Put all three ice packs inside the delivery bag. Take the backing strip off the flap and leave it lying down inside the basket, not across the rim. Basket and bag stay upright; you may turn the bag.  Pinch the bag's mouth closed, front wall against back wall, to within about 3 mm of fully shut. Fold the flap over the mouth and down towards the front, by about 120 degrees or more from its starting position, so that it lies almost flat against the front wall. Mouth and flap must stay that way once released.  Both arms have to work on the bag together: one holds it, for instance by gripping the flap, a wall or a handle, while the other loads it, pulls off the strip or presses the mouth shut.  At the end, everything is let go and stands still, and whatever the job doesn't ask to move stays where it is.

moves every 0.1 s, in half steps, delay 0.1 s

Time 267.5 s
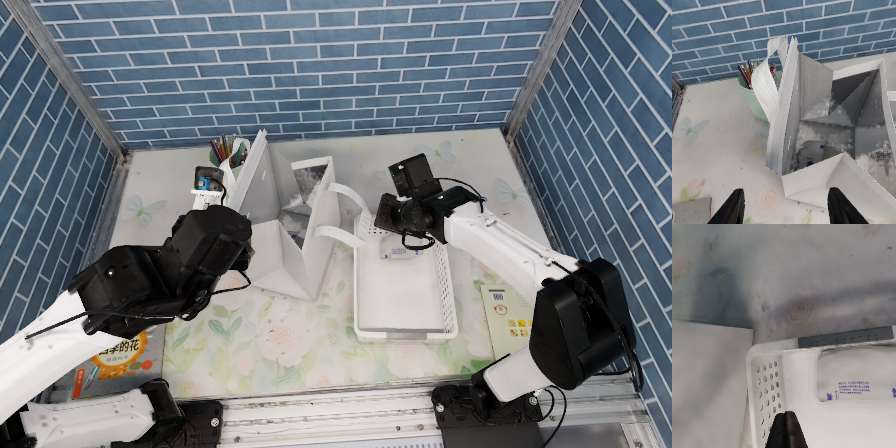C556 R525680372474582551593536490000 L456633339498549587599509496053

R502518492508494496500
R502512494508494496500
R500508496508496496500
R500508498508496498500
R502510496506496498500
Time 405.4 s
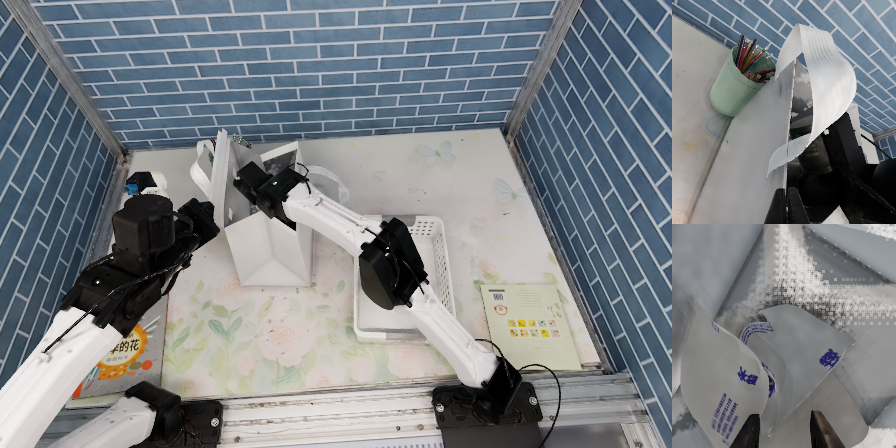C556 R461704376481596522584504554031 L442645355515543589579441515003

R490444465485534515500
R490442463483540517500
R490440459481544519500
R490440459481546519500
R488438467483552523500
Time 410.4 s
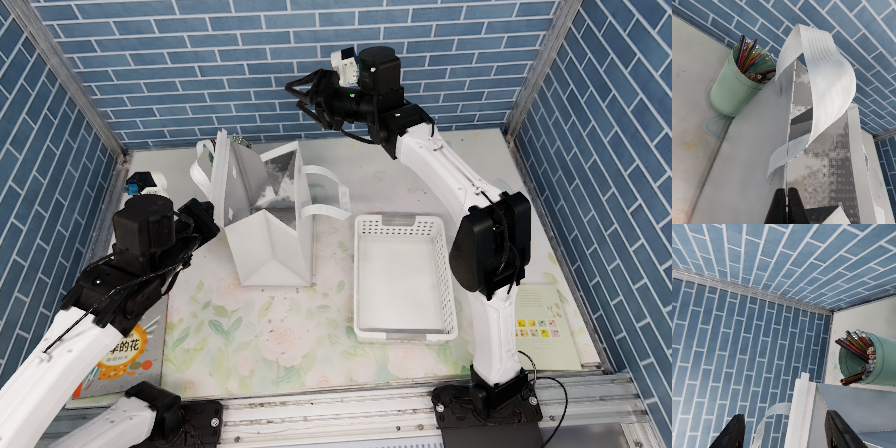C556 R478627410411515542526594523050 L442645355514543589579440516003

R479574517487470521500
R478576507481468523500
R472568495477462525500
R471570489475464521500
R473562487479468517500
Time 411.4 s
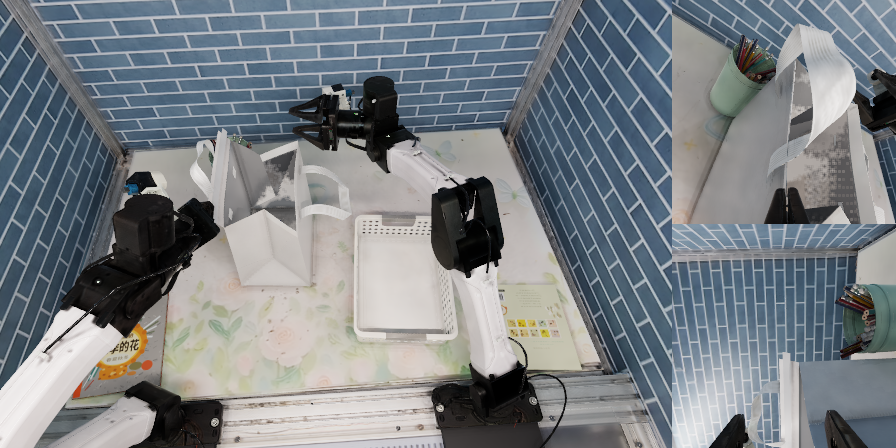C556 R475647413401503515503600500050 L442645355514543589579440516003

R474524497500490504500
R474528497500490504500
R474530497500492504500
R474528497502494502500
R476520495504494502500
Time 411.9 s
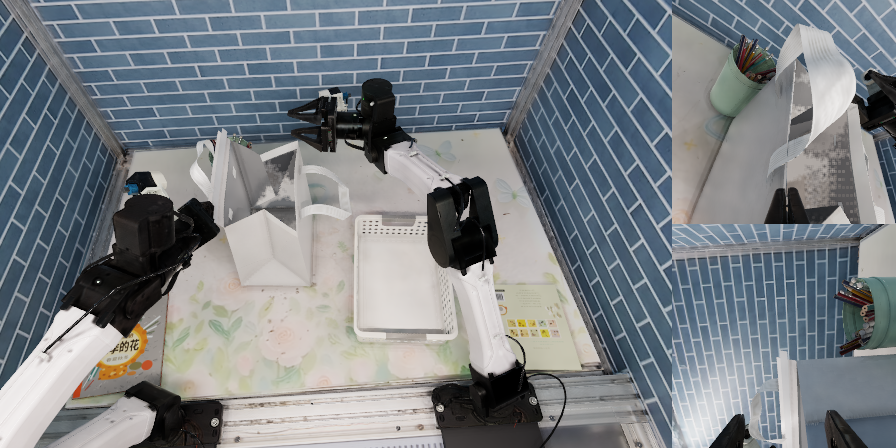C556 R474649414401502511501600497050 L442645355514543589579441516003

R478514495506496502500
R480514495506496502500
R480516495506496502500
R480516495506496500500
R484516497
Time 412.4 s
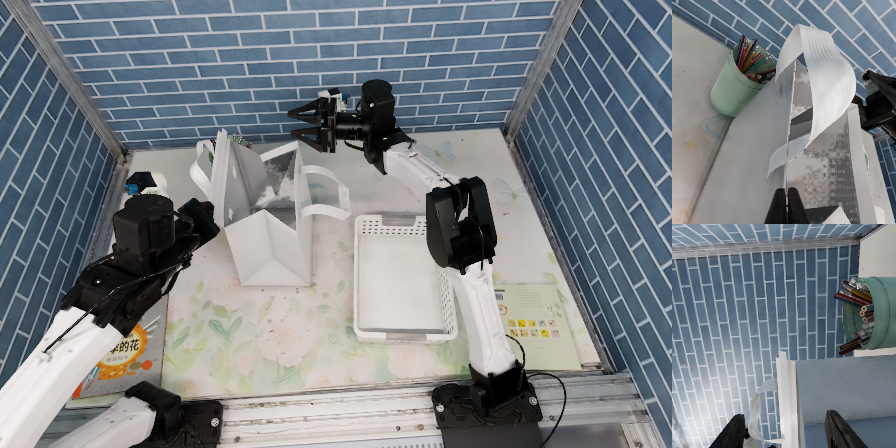C556 R474649414401501511501600498050 L442645355514543589579441516003

R486512497
R488504495
R494496498
R500494500
R502496502
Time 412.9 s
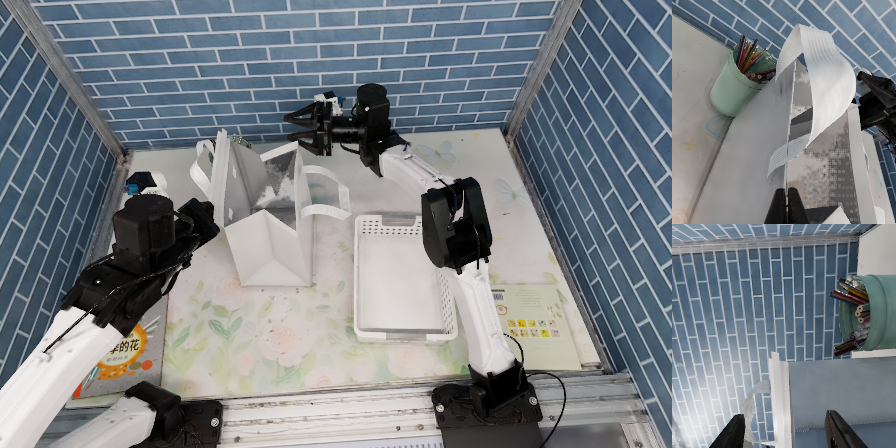C556 R472651413400501509501600499050 L442645355514543589579441516003

R504500502
hold
hold
L502504500497496516498
L498508498495492530498
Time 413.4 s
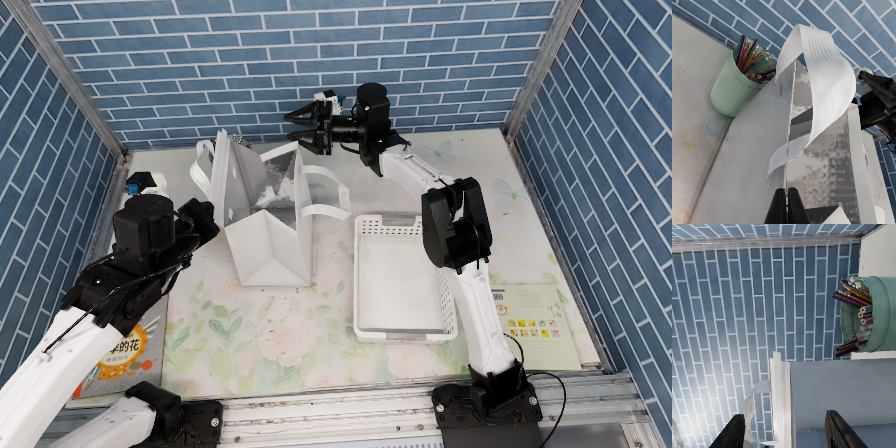C556 R472651413400501509501600500050 L442645355514543589579441516003

L512506499494492542498
L522504499494492548498
L530504499494494552498
L532504500494494552498
L534506500496494550498
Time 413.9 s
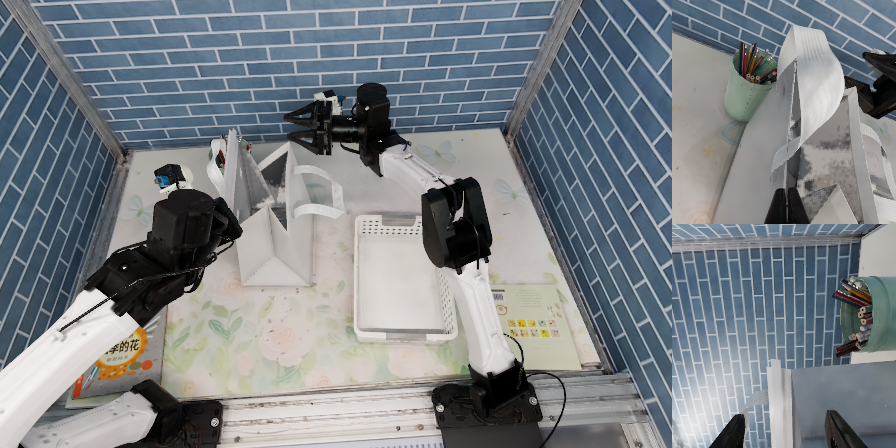C556 R472651413400501509501600500050 L449645355502546589591463517003

L536506500496496548498
L536506500496496544498
L534506500496496540498
L532506500497498530498
L530508503497498520498
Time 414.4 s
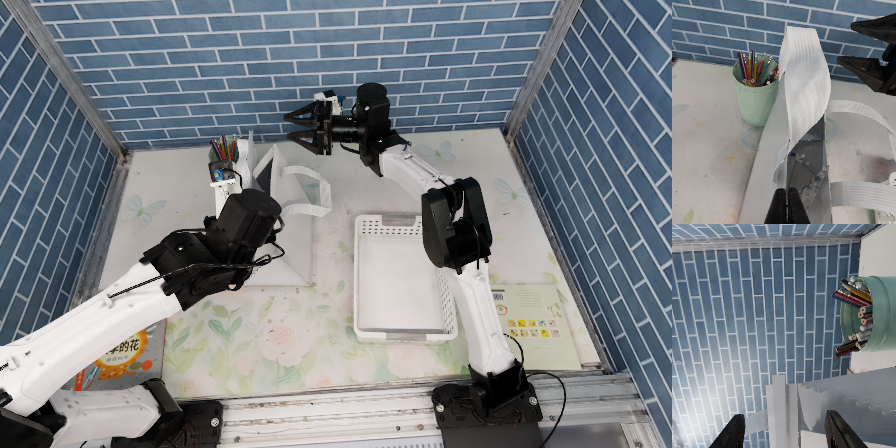C556 R472651413400501509501600500050 L460646355488547588598492518003

L524506503500498510498
L524506503500500504498
L524508501
L522508501498504496498
L522508499496506494498
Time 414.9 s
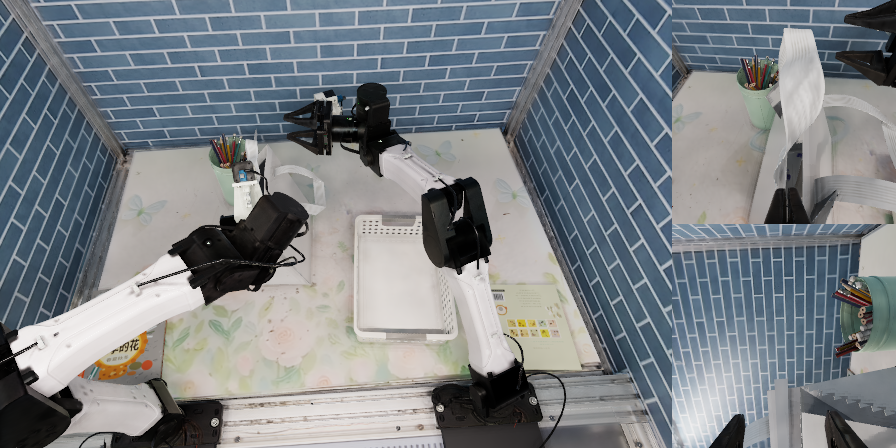C556 R472651413400501509501600500050 L463647356481545587598503520003

L522508501496506494498
L522508501496506494498
L522508499496506492498
L518506499494506492498
L516502499494506494498
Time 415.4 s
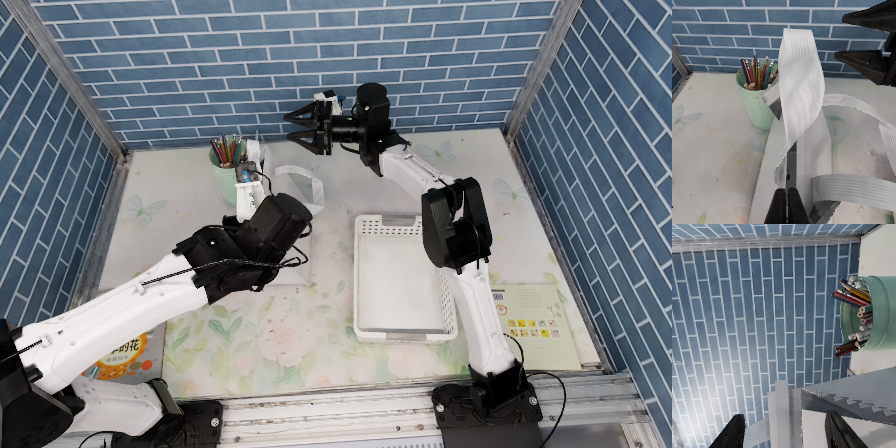C556 R472651413400501509501600500050 L464647356481544587598503520003

L516502497494506494523
L518500497494508492523
L522496499496508490517
L534468510507508476500
L539456514513508469500
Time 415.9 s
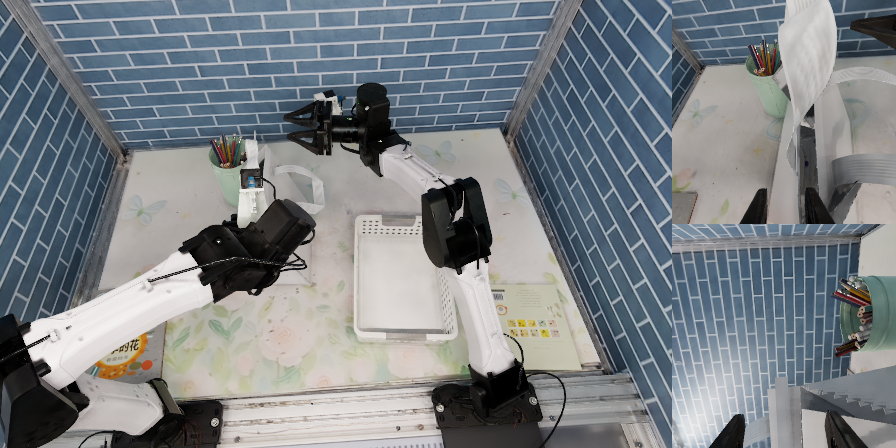C556 R472651413400501509501600500050 L461652354475549583597516520024

L541452516516508467500
L543450518516508467500
L543450518516508465500
L543450518516506465500
L543450518518506465500
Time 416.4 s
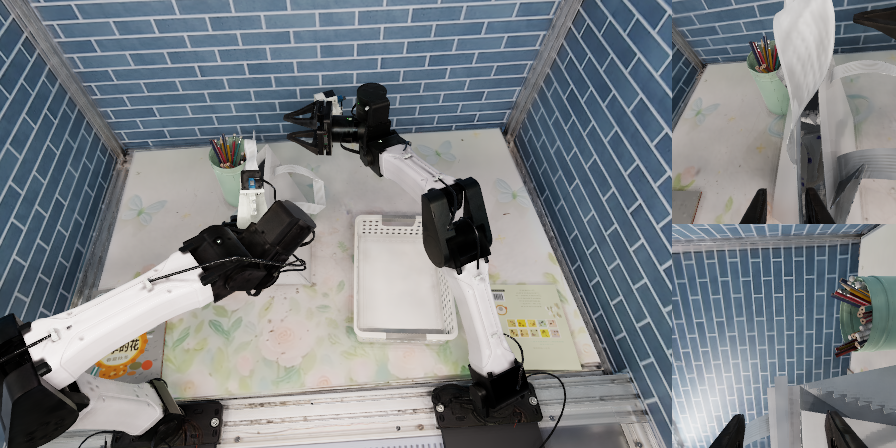C556 R472651413400501509501600500050 L461653353475550583597517519025

L541448520518506467500
L535454518517504471500
L527462513515502477500
L518470511513502483500
L512478507511500486500
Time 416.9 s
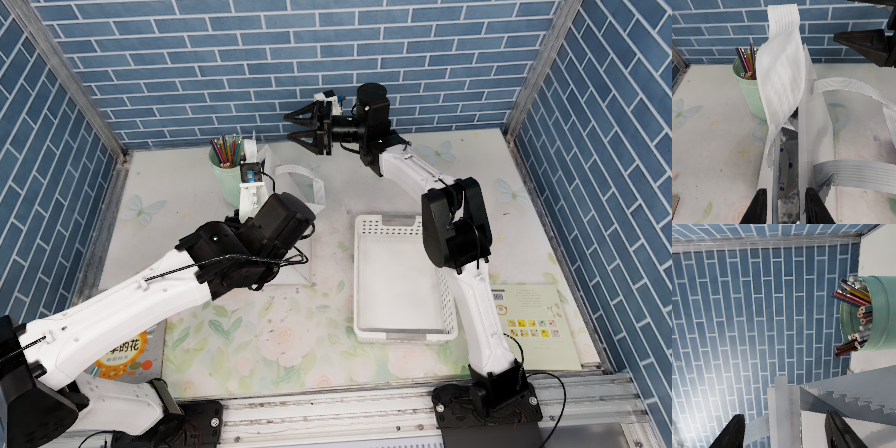C556 R472651413400501509501600500050 L464649355482550585598506517025

L508484504506500492500
L504494502
hold
hold
hold
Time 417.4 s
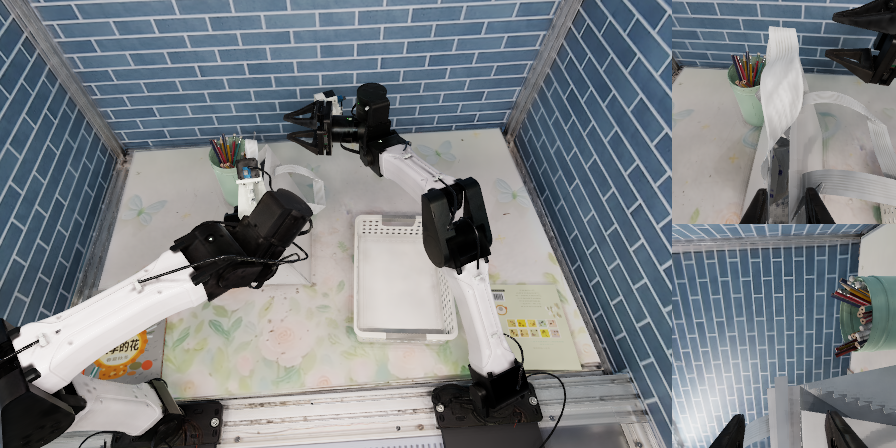C556 R472651413400501509501600499050 L466646356484547587598500517025

hold
L494502500500502502487
L490502500500502502486
L486502499500502502481
L480504497498500502488
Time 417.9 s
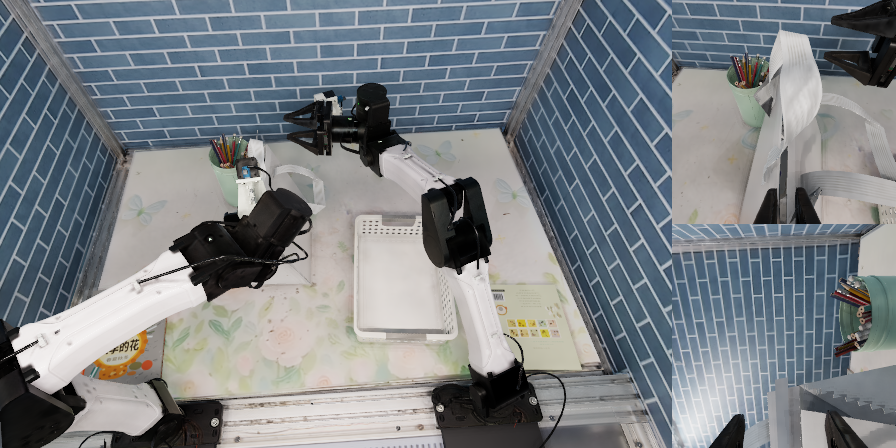C556 R472651413400501509501600499050 L466645356485547587599499517007

L482510497
L486516497496500506500
L490518498496500506500
L490520498496500506500
L490518498496500506500
L490518498496500506500
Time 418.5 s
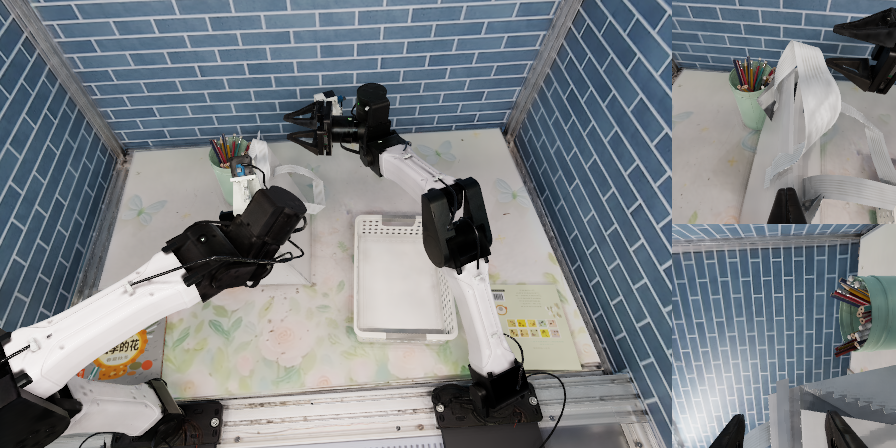C556 R472651413400501509501600499050 L464644356485546588598498518000

L492514498496502506500
L494508498
L496502498
hold
hold
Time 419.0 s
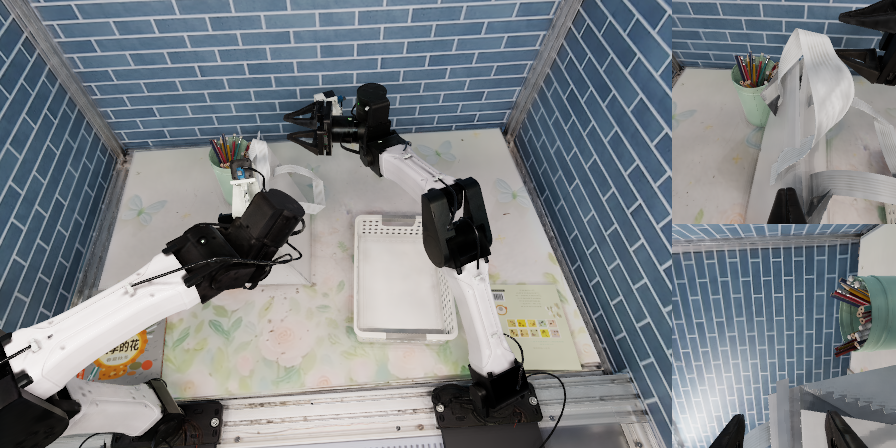C556 R472651413400501509501600499050 L463646355485547587599501517000

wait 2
L500496500
L498490500
L500490500500498500518
L502488500500498500518
L502488502502498498540
L504486502502500498529
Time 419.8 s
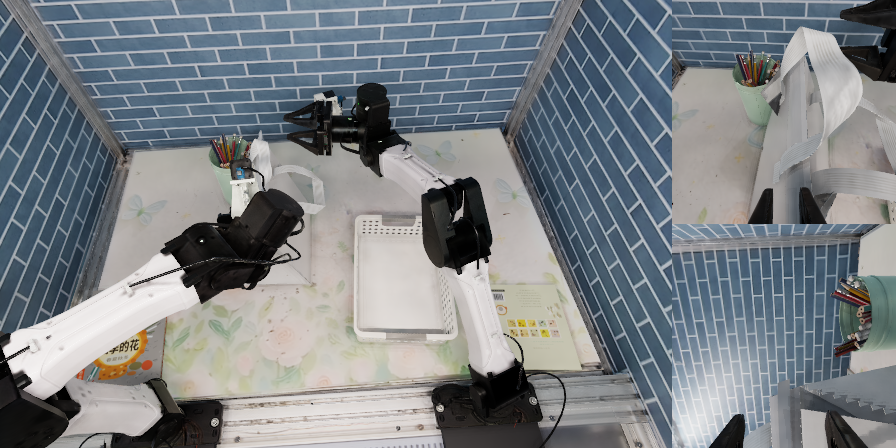C556 R472651413400501509501600499050 L463646355484548586599502517023

L504488502502500498516
L504490502
L504490502
L504494502
hold
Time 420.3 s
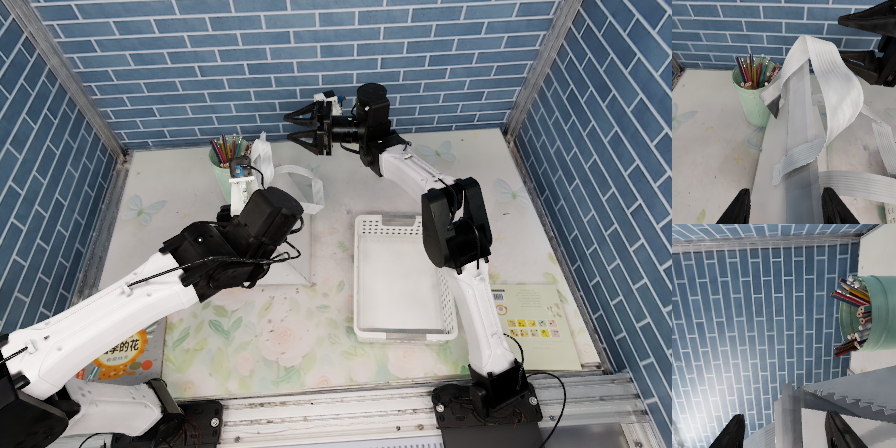C556 R472651413400501509501600499050 L463645355485547587599501517045

L504508502
L504516504502500498500
L500524502
L498530500500500500500
L494530498498498502500
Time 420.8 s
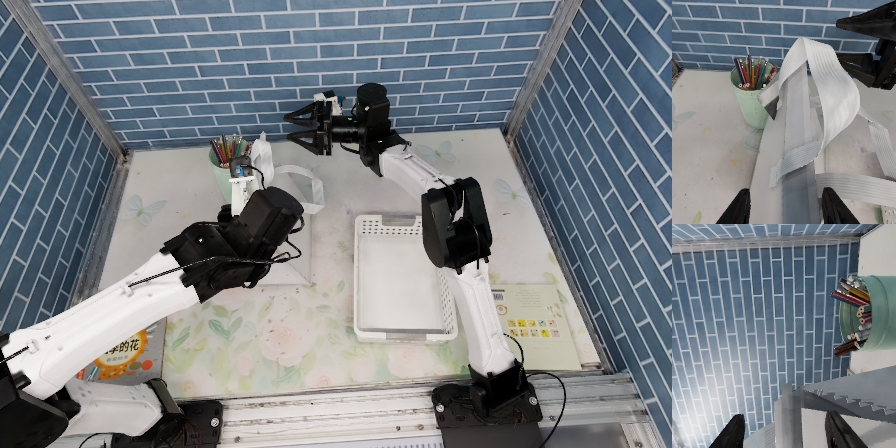C556 R472651413400501509501600499050 L463646356485547587599500517045

L494518498
L494514498500500500487
L494514498500500502487
L492514498500500502492
L492514498
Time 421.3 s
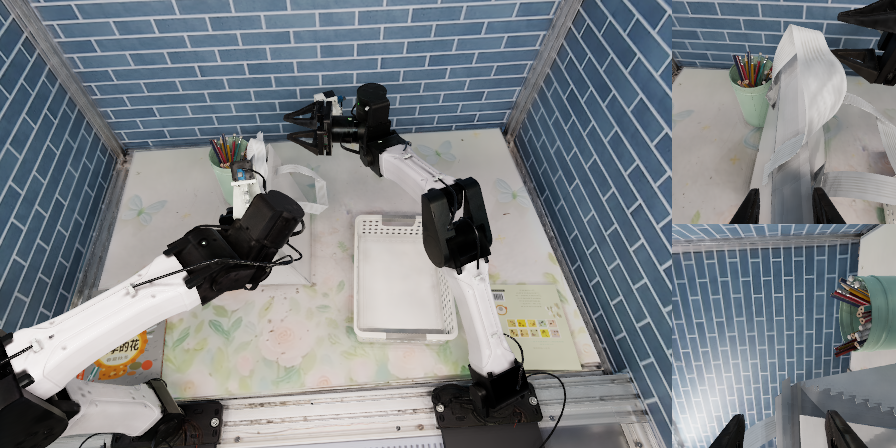C556 R472651413400501509501600499050 L464647356485547587599500517034

L492512498
L492510498
L496504500498498502476
L498500500500498500476
L498498500500500500488
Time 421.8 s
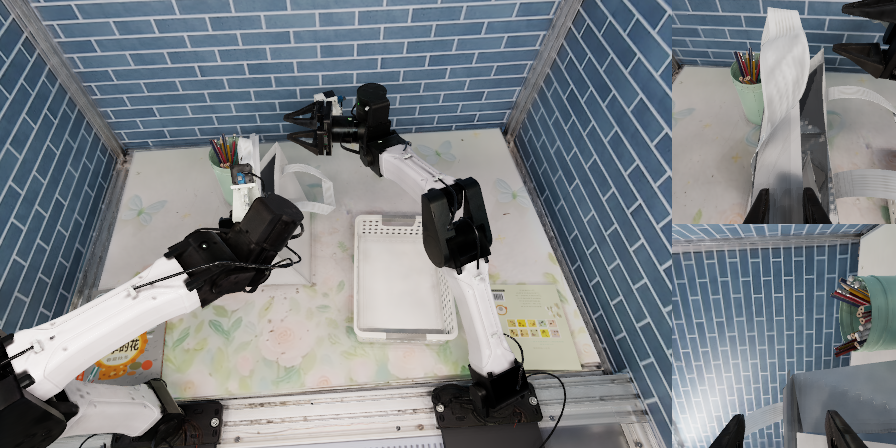C556 R472651413400501509501600499050 L463649355485547587599501517015

hold
hold
hold
L500490500
L500480500
L500480500
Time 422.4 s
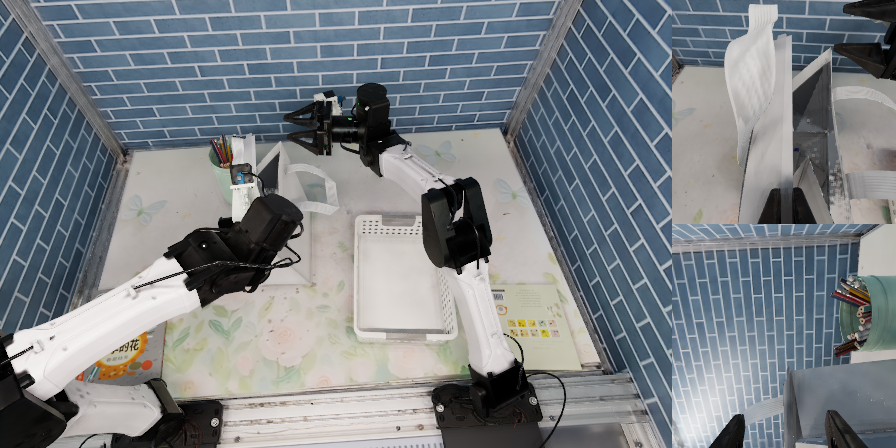C556 R472651413400501509501600499050 L463649355484547587599501517008

L502482500
L502488500
L502490500
L504490502
L504488502502500498492
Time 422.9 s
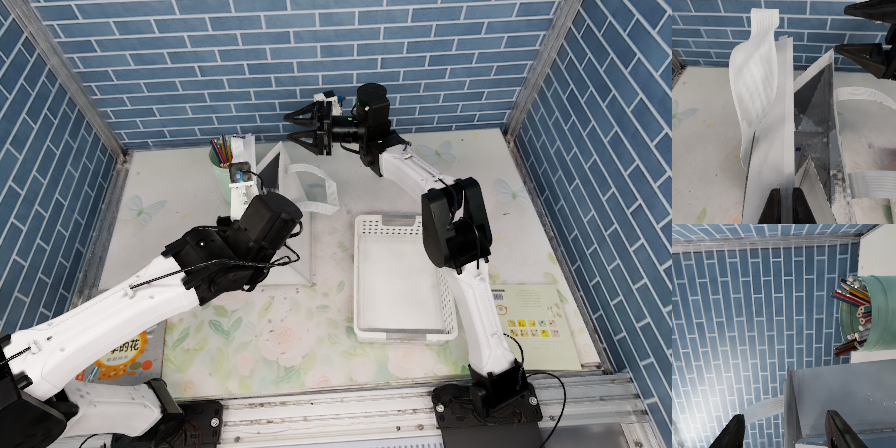C556 R472651413400501509501600499050 L462648355484548586598502517008

L504490502502500498492
L504492502
hold
hold
hold
